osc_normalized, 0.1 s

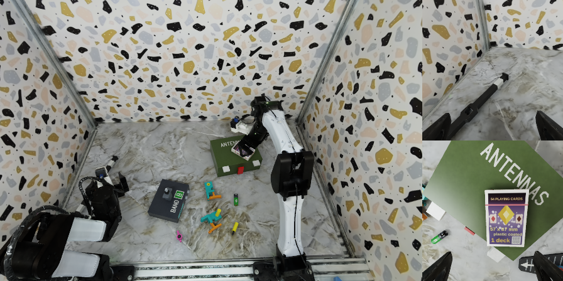R 445 -230 155, 7 19 -98, 77 -64 -6, 93. L 327 354 120, 88 42 -22, 41 -91 -11, 93. Camera -119 -55 884, 64 -2 -77, -3 -100 0

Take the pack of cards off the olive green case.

[0.004, 0.002, 0.002, 0.000, 0.000, 0.000, -1.00, 0.000, 0.000, 0.000, 0.000, 0.000, 0.000, -1.00]
